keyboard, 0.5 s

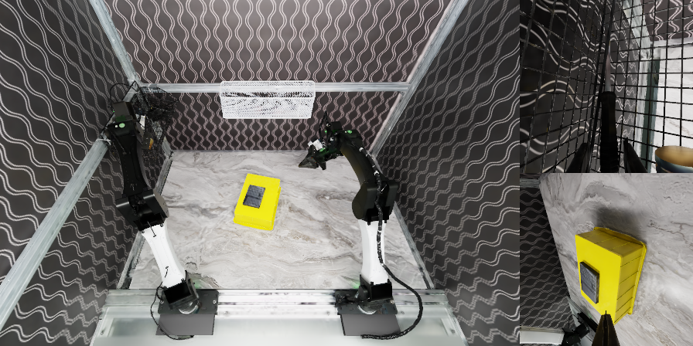R 175 700 609, -73 68 10, 67 73 -12, 0. L -496 592 638, -45 71 54, 88 44 15, 28. Camera 889, 0 78 63, 100 0 0

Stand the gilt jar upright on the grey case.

L> d11 r28 i5 e1 l1
